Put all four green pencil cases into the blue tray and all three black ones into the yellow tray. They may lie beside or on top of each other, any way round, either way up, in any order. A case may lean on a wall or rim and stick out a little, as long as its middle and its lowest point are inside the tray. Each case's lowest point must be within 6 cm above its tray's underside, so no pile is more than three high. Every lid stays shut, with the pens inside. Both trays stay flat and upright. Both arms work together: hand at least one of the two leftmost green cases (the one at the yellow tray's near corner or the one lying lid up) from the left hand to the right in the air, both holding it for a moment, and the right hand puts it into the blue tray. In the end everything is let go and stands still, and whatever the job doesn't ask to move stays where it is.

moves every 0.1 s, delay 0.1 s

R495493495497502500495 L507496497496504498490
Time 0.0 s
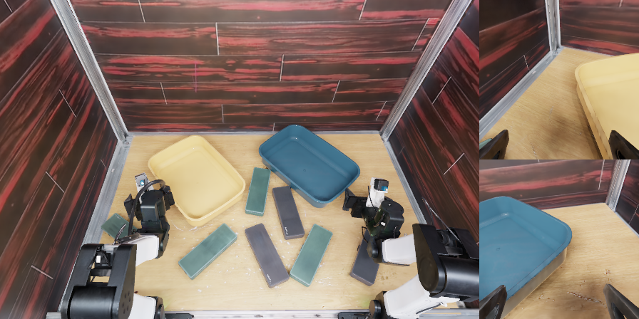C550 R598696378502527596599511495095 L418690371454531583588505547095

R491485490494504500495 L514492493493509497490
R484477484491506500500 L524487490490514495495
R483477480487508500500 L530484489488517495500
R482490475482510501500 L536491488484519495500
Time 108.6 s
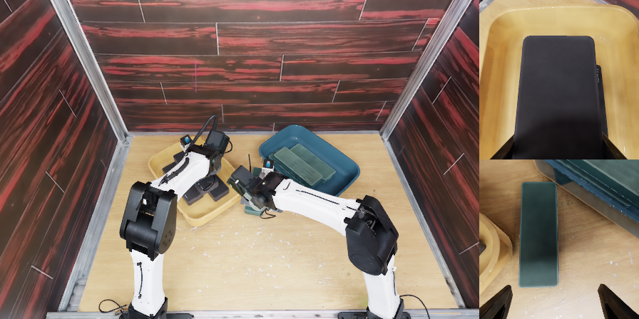C550 R516693369513581557598500478084 L456692394460578548578501562069

R486492509507498499500 L490499505502499499490
R487493508506498499500 L489501505
R487493508506498499500 L489502505
R489493508506499500500 L491501504
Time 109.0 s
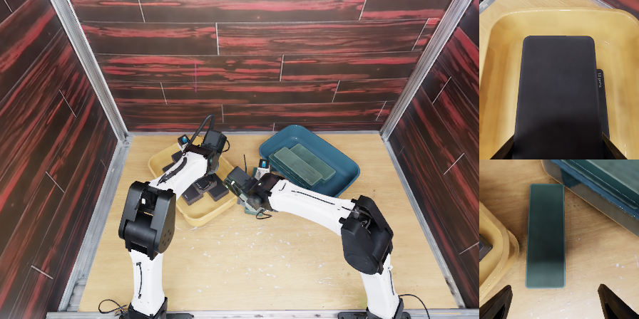C550 R513693369512580558598499480084 L454693395460578549577500563069

R493493507506499500500 L494500504
R494492507505500500500 L495500503
R495492507505500500500 L496500503
R496493506505500499500 L495500502
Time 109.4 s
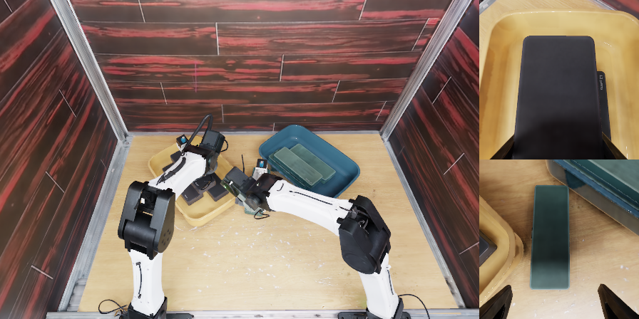C550 R512693370511580559598500481084 L453693396460578549577500564069

R496493506505500499500 L495499502
R496494505504500500500 L496499502
R496495504 L497498502
R498497502 L499498501
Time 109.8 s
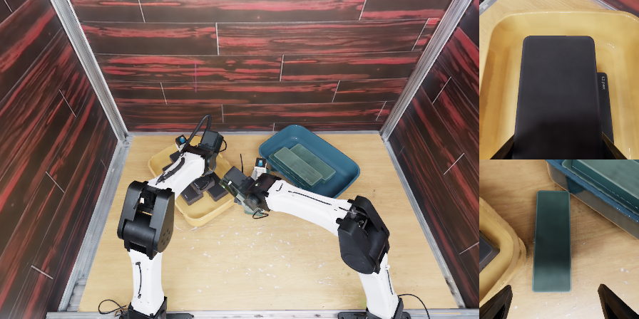C550 R511692371512578562598500481084 L452693396460577549577500564069

L500498500
L500498500
L500497500
L500497500
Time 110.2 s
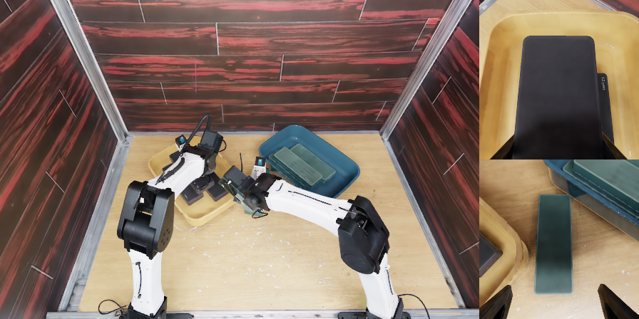C550 R511691372512577563598501481084 L452694396460577549577500563069

L500497500
L500497500
L500497500
L500497500
L500497500
R500511500 L500505500
R499522500 L500513500
R499535500 L500522501
R499544499 L501527501
R499534499 L501522503
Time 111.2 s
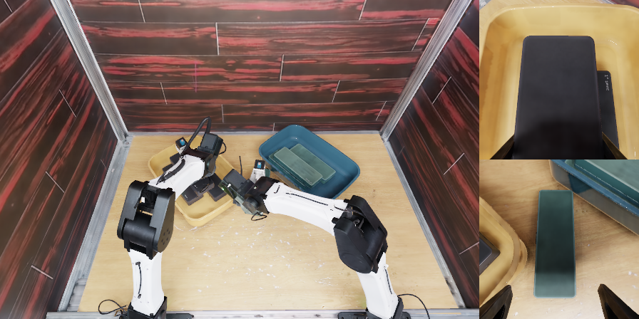C550 R510697372512577563598501481084 L451697396460577549577500563069

R498528500 L501523504501499500490
R498523501 L501524503
R499524501 L501526502
R500523499 L500524501
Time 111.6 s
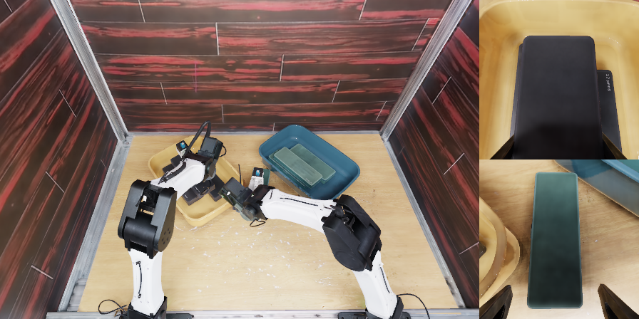C550 R510706372512577563598500481084 L452700396461577551577498563069

R501520499 L500521501
R501516499 L500519501
R501515499 L500519500
R502516498 L500520500
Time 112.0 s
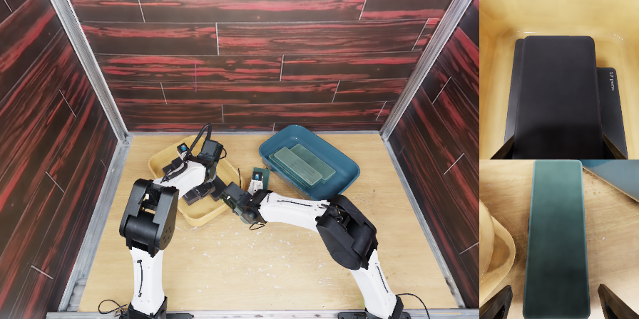C550 R509711372511577563598501481084 L452703397461576551577497563069

R503515497 L500520499
R503515497 L500520499
R503514497 L499520499
R503513497 L500519499
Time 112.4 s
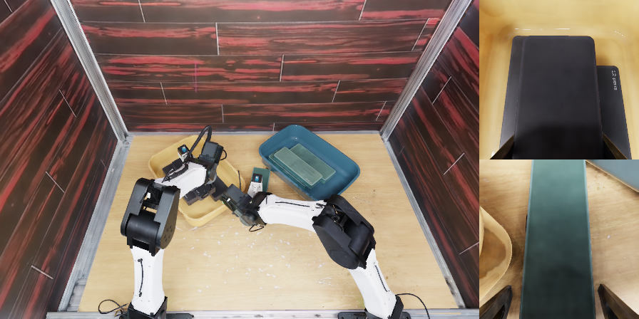C550 R509714372511577563598501481084 L452705397461576551577497563069

R503511497 L500517499
R503508497 L499515499
R504506497 L499514498
R504506497 L499514498
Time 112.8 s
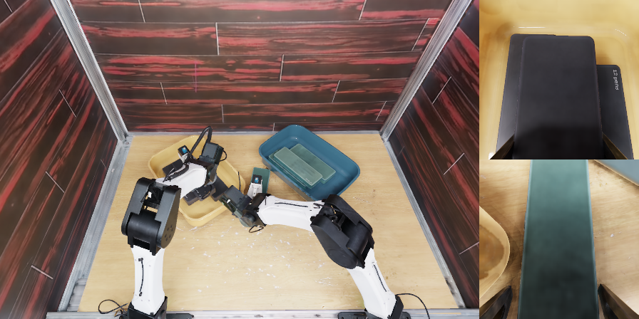C550 R509715372511577563598501481084 L452706397461576551577497563069

R504506497 L499514498
R503505497 L499512498
R502503498 L499507498
hold
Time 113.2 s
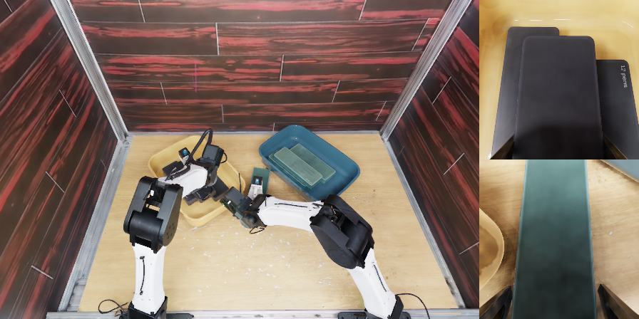C550 R510716372512577563598501481084 L452709396460577550577499563069

hold
hold
hold
hold
R500500500500500500473 L500498500500500501518
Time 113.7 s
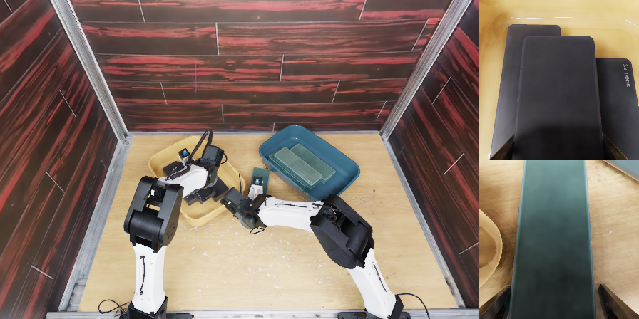C550 R510717372512577563598500481084 L452710396460577550577499564069

R500500500500500500473 L500499500500500501518
R500500500500500500485 L500499500500500501514
R500500500500500500489
R500500500500500500489
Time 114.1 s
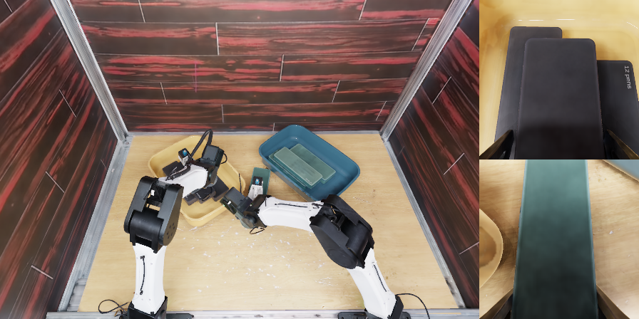C550 R510717372512577563598501481068 L451710396459577550577499564086

R500500500500500500489
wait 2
R499492497 L501490500
R498483495 L501481500
R496473492 L500468500
R494462491 L500457501
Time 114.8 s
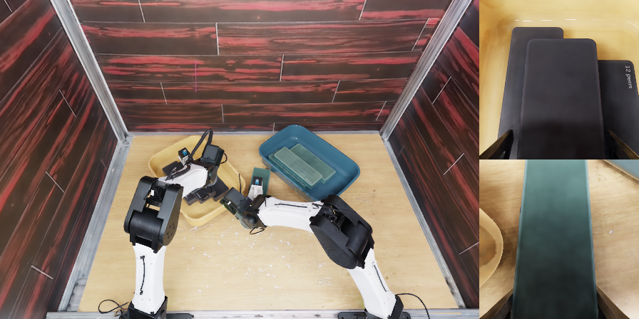C550 R510716371512577563598500481068 L451709396459577549577501564086

R494451492 L500449500
R495443495502500503490 L500444498
R497438500503501504490 L499446496
R498437501503501504490 L498452494
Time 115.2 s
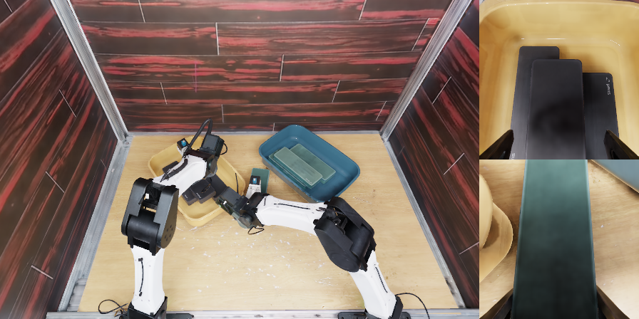C550 R509710368514578561598497482068 L452697398459577549577500564086

R499447501502501503490 L498467494
R501458500502501502490 L498478494
R501466500502501502490 L499486494
R501469500502501503490 L499487496
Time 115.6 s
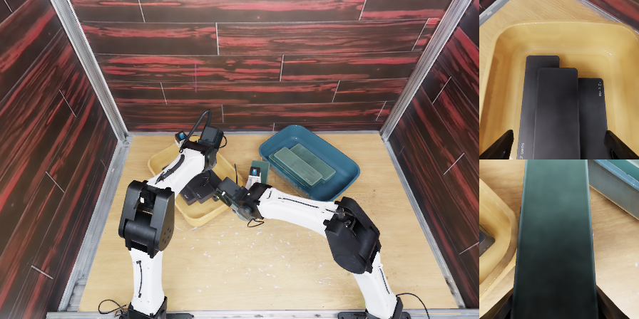C550 R508700368513578561598497482068 L451690397459577549577500564086

R499467501503501504490 L500486498
R498465502504501505490 L500485499
R497467502504501505490 L501485499503500498500
R497469502504501505490 L500487500503500498500
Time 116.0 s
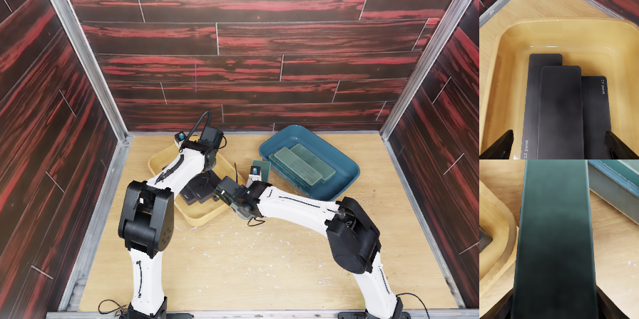C550 R509699368515579560598495482068 L451690396458577548577502564086

R497471503504500505490 L501493501
R497472502504500505490
R497472502504500505490 L502504500
R497472502504500505490 L501505500
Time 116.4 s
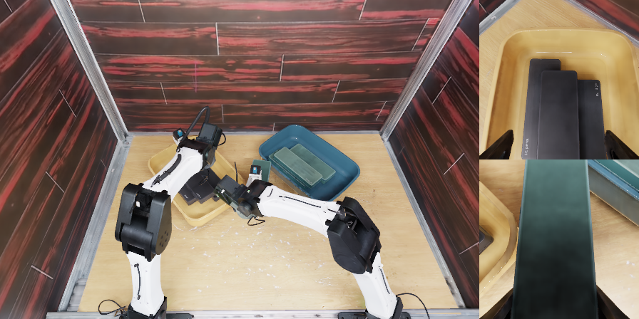C550 R509698368515579560598495482068 L451686396459576550577499564086

R497475503504500505490 L501505500
R498483502503500503490 L501505500
R499495501 L501504500
R500503501 L501504500
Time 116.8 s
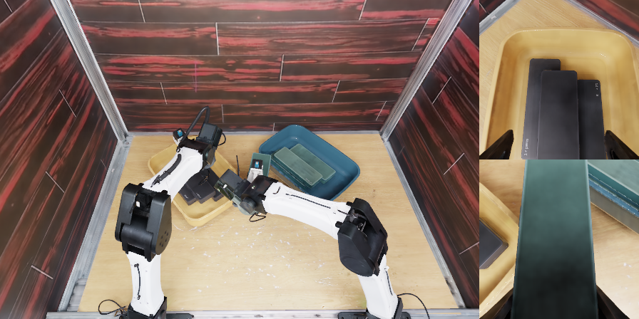C550 R508690368511577563598501482068 L451686396459576550577499564086

R501505500 L501504500
R501505501 L500504500
R501505501 L500504500
R501505501 L500504500
R501505501 L500503500
R501505501 L500503500
R501504501 L500503500
R501504501 L500503500
R501504501 L500503500
R501504500 L500502500
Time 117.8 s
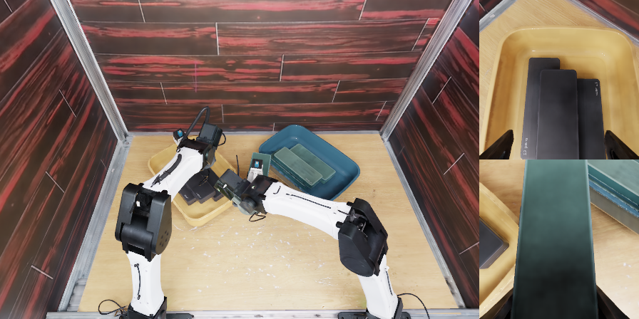C550 R508690368511577563598501482068 L451686396460577550577499564086

R500502500
R500501500
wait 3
R508497505500497500490
R517494510500494500490
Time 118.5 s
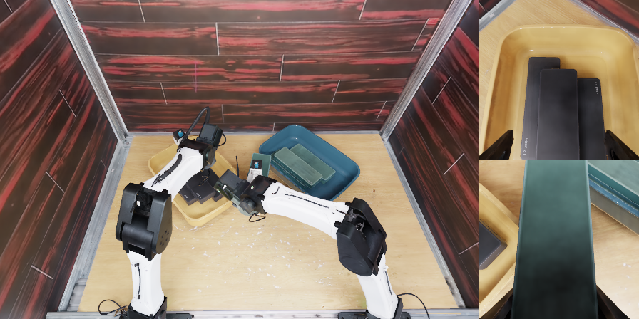C550 R508691368512577563598500482068 L451687396460577550577499564086

R528490516500490501490
R533478521501487503490
R531467525503484506490
R525464525504482507490
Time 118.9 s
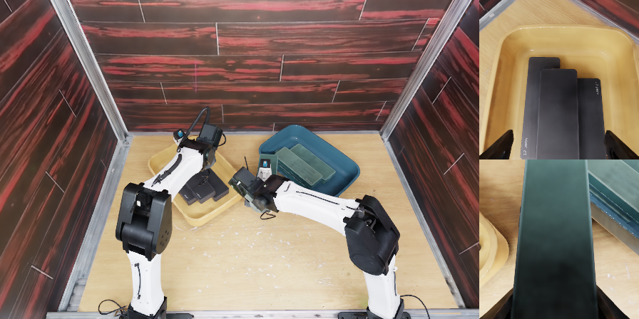C550 R519693372512578561599494488068 L451687396460577550577499564086

R522470523503480506490
R521476522502479505490
R522481521501479505490
R523482521502478505490
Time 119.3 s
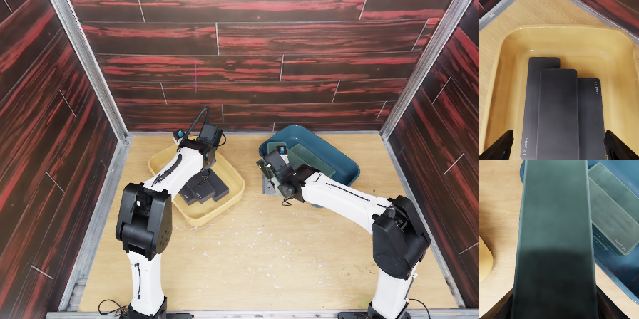C550 R531687381503578562600496500068 L451687396460577550577499564086

R522483521502478505490
R521483521503477506490
R520485522504477506490
R520487521505477506490
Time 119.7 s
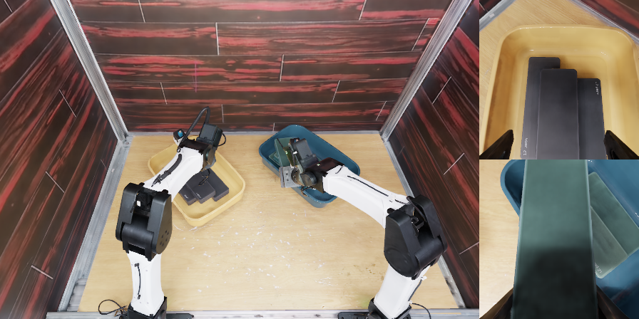C550 R543688388495580560599496514068 L451687396460577550577499564086

R519488521505477506490
R519488521506476506490
R518489522506476506490
R518493522505476506490
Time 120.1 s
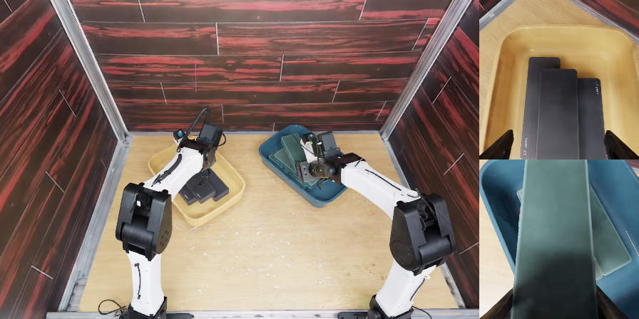C550 R555689395486581558596497528068 L451687396460577550577499564086

R517496523505476506490
R517497525505476506490
R518495526505476506490
R515493524505477506490
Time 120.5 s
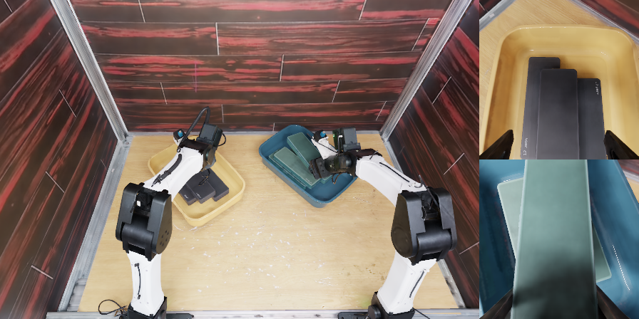C550 R567692402477581554591498542068 L451687396460577550577499564086

R506491516505480506490
R502492510504481506490
R501493507503483506490
R501492509503484506490
